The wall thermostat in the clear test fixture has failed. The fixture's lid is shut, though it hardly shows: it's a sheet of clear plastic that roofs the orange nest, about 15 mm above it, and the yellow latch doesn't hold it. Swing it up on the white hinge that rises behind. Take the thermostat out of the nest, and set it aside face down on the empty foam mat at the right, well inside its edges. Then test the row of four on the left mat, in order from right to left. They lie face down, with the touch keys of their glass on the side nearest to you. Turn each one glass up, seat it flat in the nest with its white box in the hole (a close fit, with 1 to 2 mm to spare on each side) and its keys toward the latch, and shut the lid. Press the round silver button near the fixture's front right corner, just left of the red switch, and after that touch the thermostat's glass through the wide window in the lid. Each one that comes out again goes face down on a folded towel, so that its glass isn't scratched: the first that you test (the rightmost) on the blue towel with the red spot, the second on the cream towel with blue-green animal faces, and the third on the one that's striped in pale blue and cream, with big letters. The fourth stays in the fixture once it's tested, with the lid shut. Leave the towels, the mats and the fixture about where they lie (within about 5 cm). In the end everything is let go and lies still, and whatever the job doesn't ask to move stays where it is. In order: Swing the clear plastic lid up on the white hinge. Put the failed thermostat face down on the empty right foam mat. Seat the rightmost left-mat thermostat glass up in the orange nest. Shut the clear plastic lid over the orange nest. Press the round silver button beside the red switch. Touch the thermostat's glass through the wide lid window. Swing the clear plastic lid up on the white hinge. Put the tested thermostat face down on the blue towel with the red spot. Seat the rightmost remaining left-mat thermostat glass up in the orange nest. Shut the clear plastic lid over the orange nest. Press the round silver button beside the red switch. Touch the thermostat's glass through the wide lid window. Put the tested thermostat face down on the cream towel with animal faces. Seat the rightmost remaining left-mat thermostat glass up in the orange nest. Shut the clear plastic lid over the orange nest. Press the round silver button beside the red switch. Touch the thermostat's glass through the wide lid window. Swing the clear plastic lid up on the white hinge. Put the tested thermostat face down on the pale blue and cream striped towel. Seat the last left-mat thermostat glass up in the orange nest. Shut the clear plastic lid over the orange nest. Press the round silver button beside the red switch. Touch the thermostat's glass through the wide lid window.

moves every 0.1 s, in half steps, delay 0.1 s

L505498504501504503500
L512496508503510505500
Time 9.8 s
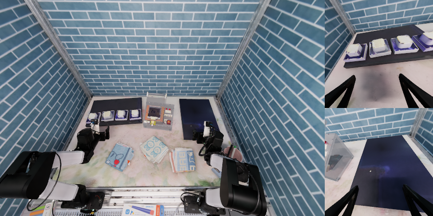C550 R564680352493544589599510502094 L399682358491542590599513504095

L527490521505522512500
L542484533508534520500
L553472545513544525500
L559460553518548529500
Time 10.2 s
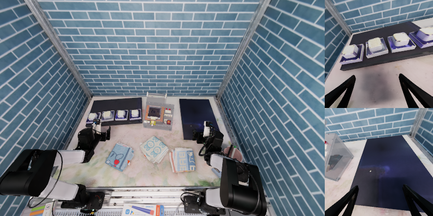C550 R564680352493544589599510502094 L402683360498543590598519493095

L565454553522552530500
L568456549524554531500
L570460544524554531500
L571462540526554531500
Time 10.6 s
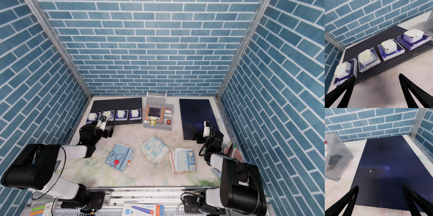C550 R564680352493544589599510502094 L410679367514538591591532473095

L572460538527554532500
L570460536529554533500
L570460531532552531500
L570460529534552530500
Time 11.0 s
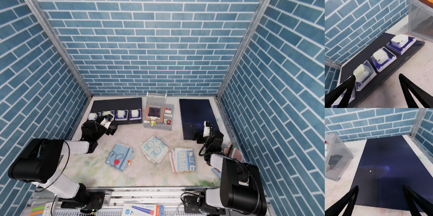C550 R564680352493544589599510502094 L418676372530533589576548457095

L570462525534552530500
L568462522536550531500
L568460518539550529500
L567464515539550529500
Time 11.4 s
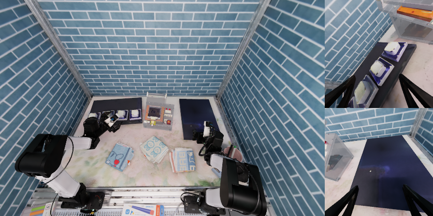C550 R564680352493544589599510502094 L427672375545527585558563449095

L565466513539548528500
L562468510541548528500
L563470506542548526500
L562472503544546527500
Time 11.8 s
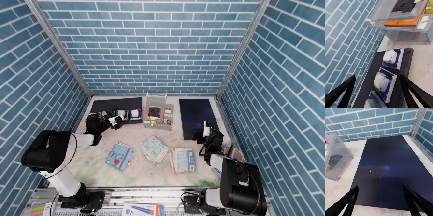C550 R564680352493544589599510502094 L434669378560521578538578450095

L561472501544546525500
L558474498547546524500
L556476497548544522460
L554478495548544522460
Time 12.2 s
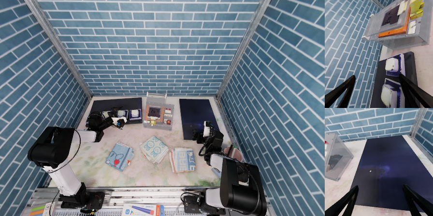C550 R564680352493544589599510502094 L441667379572515568519590460076

L553478492548544522460
L552478489548542520471
L549482486551542519481
L547488484549542518495
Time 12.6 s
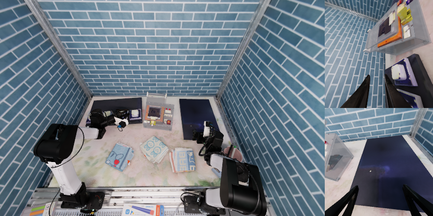C550 R564680352493544589599510502094 L447664378582509556504597478027

L544492483549540516500
L542490482551540517500
L540492479552540515500
L538494479550538514500
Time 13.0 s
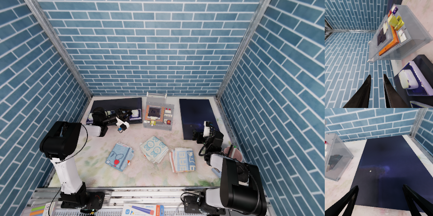C550 R564680352493544589599510502094 L453663377590505543494600500027

L530498480539530510500
L527500481535528507500
L525502483534526507500
L524502485532526506500
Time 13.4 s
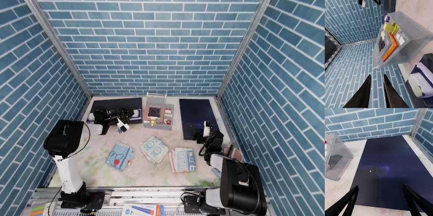C550 R564680352493544589599510502094 L456662375595502532491598519027

L525502483534526507500
L525502483534526507500
L522504484528522505500
L519508487522518505500
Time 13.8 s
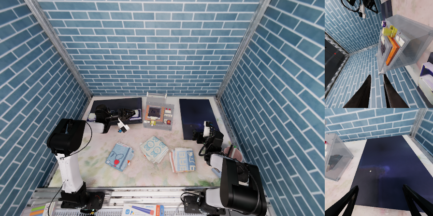C550 R564680352493544589599510502094 L458661373597501522491593535027

L514510490511514504500
L510510495508510502500
L508512496502506501500
L508514496
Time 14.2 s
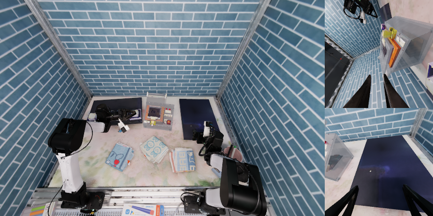C550 R564680352493544589599510502094 L459661372598501519491591542027

L507514498
L505508497
L504502499
hold
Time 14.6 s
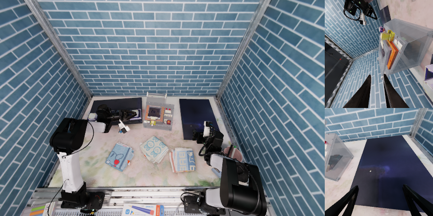C550 R564680352493544589599510502094 L460662372599501517492591540027

hold
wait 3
L506504502
L511510504
L524522510
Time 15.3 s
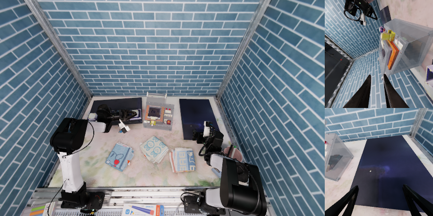C550 R564680352493544589599510502094 L461663372599501516492591541027

L531528514
L529526516500498500500
L525518514
L520510517
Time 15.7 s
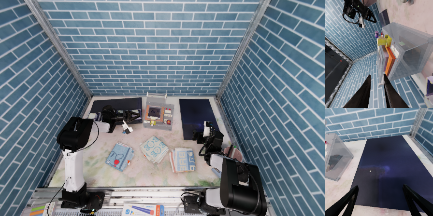C550 R564680352493544589599510502094 L466668372599501513494591540027

L516506516
L514508515
L513510513
L513508513
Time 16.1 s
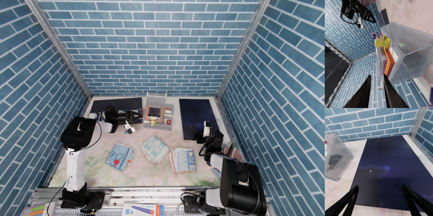C550 R564680352493544589599510502094 L469669373599501513494591541027

L513504511
L511502510
L507500511
L501500511
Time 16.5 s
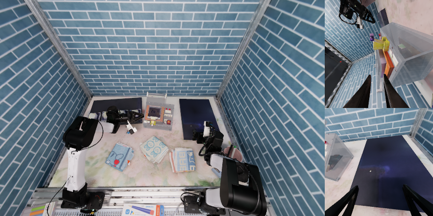C550 R564680352493544589599510502094 L471670373599501513494591541027

L499500510
L497502510
L497502510
L498500508
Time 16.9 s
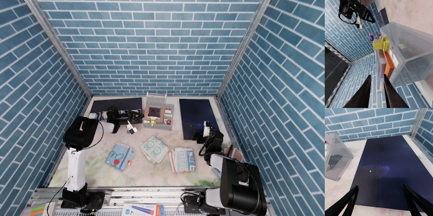C550 R564680352493544589599510502094 L471670373599501514493591541027

L498500508
L498500506
hold
hold
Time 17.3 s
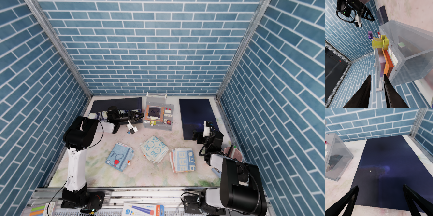C550 R564680352493544589599510502094 L471670374599501516492591541027

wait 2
L503500499
L505500497
L515500494
L523500493
L524496491494502500500
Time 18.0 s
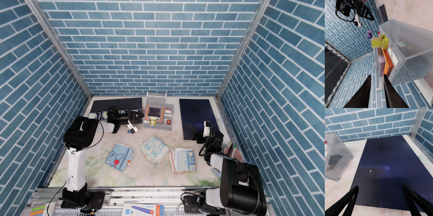C550 R564680352493544589599510502094 L472670374599501516492591541027

L520490492490502499500
L508466490474500496500
L498444487460500493500
L495414482448500492500
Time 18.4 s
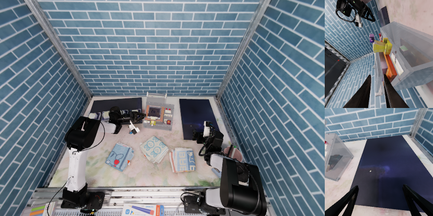C550 R564680352493544589599510502094 L475669373599501516493594533027

L495386477444500490500
L497368484445500488500
L497354491447500487500
L499352502447500487500
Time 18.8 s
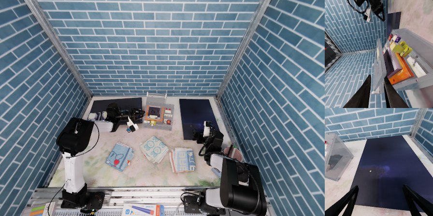C550 R564680352493544589599510502094 L474659372599503516496600503027

L501348511449500488500
L503346522450500486500
L502348526450500486500
L503354535450498486500
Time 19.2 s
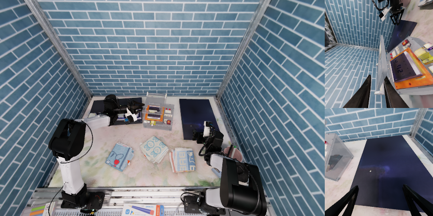C550 R564680352493544589599510502094 L475643376599503515501597475027

L502360539447498487500
L503366543447498487500
L504380547445498488500
L504402546449500490500
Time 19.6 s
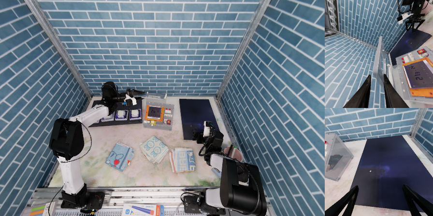C550 R564680352493544589599510502094 L477625385599501516507587451027

L503414543451500490500
L481430532463500492500
L461440523472500495500
L443460509480496496500
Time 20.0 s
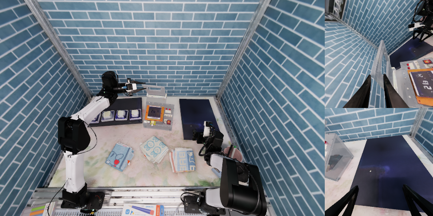C550 R564680352493544589599510502094 L478618391599502515509574433027

L432476503484488497500
L444500492480474496500
L464508476476466496500
L488498460478460495540
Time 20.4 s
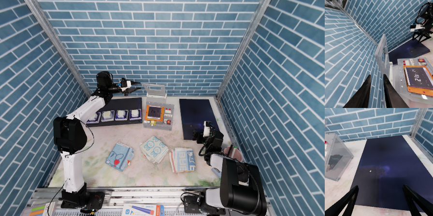C550 R564680352493544589599510502094 L468624393597505526517562423027

L502486456483458494540
L502488461483456494540
L498494468481454494528
L492504474479452493518
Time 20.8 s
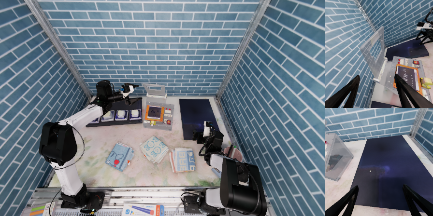C550 R564680352493544589599510502094 L470629386590511542532551420089

L489510475477450494505
L491508476475450494500
L493506475477450493500
L495506477475448494500
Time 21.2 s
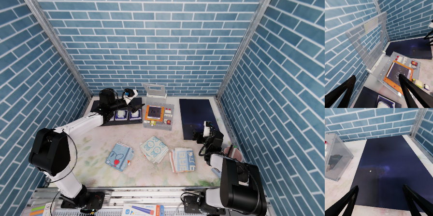C550 R564680352493544589599510502094 L470636382578519560550538422094

L497514478473448493500
L499516483472448495500
L497522482470448495500
L499524483468446496500
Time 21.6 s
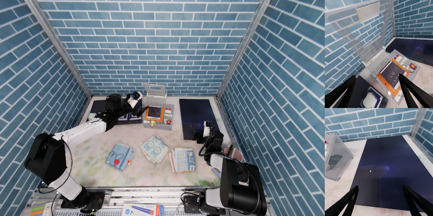C550 R564680352493544589599510502094 L474641378564528572567527430094

L501524484468446496500
L506520487468446496500
L511512493470446495500
L515516501468444494500
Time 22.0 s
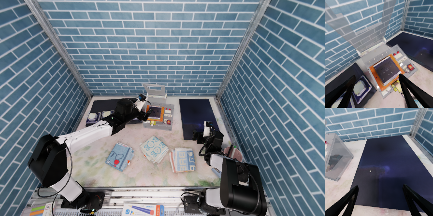C550 R564681352493544589599510502094 L479646375547540579581516444094

L517534499465444497500
L516546497463446498500
L515548492462446500500
L513546492462446500500
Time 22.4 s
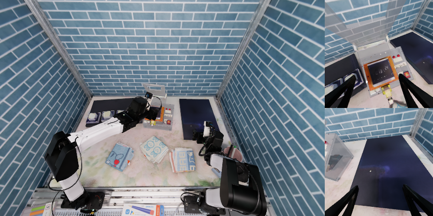C550 R564681352493544589599510502094 L486651375529553580592506462094

L513544492464446501500
L499548502472460501500
L482552509482474505500
L473546512487484506500
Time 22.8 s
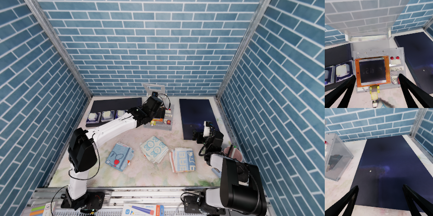C550 R564681352493544589599510502094 L492657376516563576598500479094

L478534516494490504500
L484522518499492502500
L488514517
L491510516
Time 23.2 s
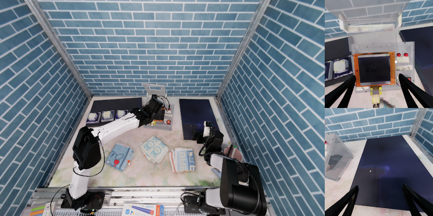C550 R564681352493544589599510502094 L490663377512566574598501482094

L493512517
L493514517
L493518517
L491516514
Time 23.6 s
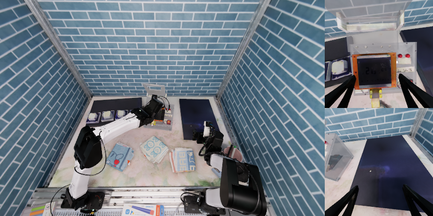C550 R564681352493544589599510502094 L490664378512566574599501483094

L492512512
L491510510
L491510508
L489510507
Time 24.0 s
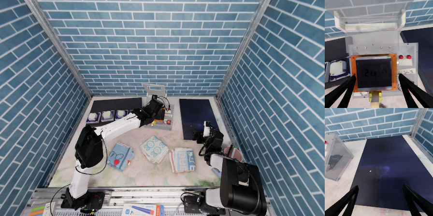C550 R564681352493544589599510502094 L490665379512565575599500483094

L490510505
L490510505
L490510505
L490508505
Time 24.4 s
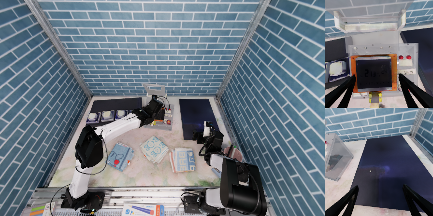C550 R564681352493544589599510502094 L490665380512565575599500483094

L492506504
L496502501
hold
hold
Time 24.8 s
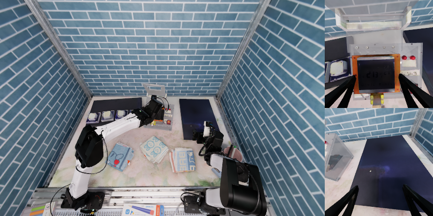C550 R564681352493544589599510502094 L489667380511565575599501485094

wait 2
L501500503
L501504504
L500504506500498500500
L498506508
L498506506
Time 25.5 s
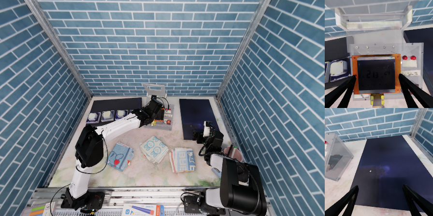C550 R564681352493544589599510502094 L489667380510565575599502485094

L498500506
L501496504
L501496504
L501494504
L501494504
L501494504
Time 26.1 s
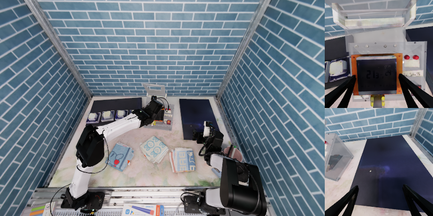C550 R564681352493544589599510502094 L488668381510566575599502485094

L501492504
L501492503
L502494501
hold
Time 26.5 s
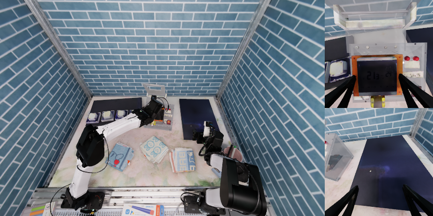C550 R564681352493544589599510502094 L488668381510565575599502485094

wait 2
L500502500
L500506500499500502500
L500512500
L500518500497500503500
L500520500
L500522500
L500522500497500503500
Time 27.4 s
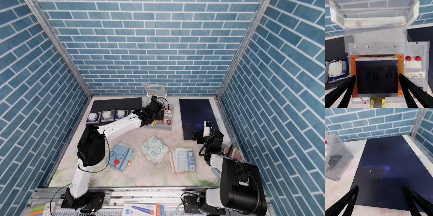C550 R564681352493544589599510502094 L489670381509566575599503486094

L500520500
L500524500497500503500
L498524499497500503500
L500522500
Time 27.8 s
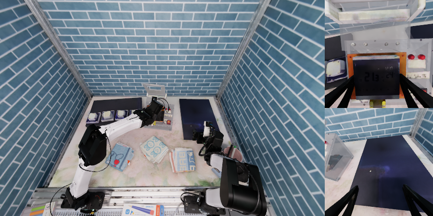C550 R564681352493544589599510502094 L489671381509567574599503486094

L498528499496500505500
L498534499494500504500
L498538499494500504500
L498544499494500506500
L500500500500500500500
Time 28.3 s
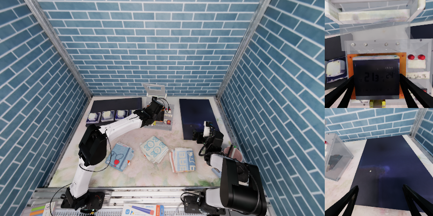C550 R564681352493544589599510502094 L489671381509567574599503486094

hold
hold
hold
L500502500500500500460
L500502500500500500460
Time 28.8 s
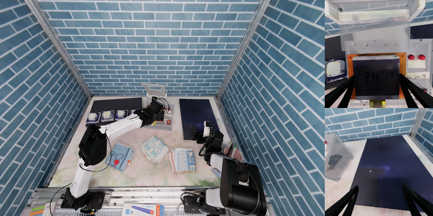C550 R564681352493544589599510502094 L489671381508567574599503486087

L500502500500500500460
L500502500500500500460
L500502500500500500460
hold
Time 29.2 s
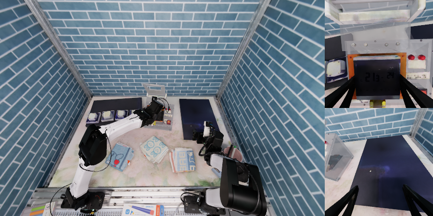C550 R564681352493544589599510502094 L489671381508567574599503486087

hold
R493494502503500505478 L504490501503500497490
R485490506503498509478 L505478504506500496490
R468476513509496524488 L509464505509500492490
R450462519514492536500 L511448506509500490490
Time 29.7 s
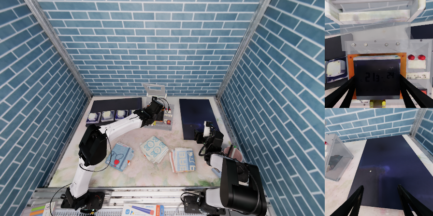C550 R564680352493544590599514502072 L489671381508567574599503486087

R433450525517488545500 L510438501509500490490
R426442526517488550500 L511430497509500490490
R427440525515486551500 L510420495509500490490
R429440523515486551500 L507412492511500491490
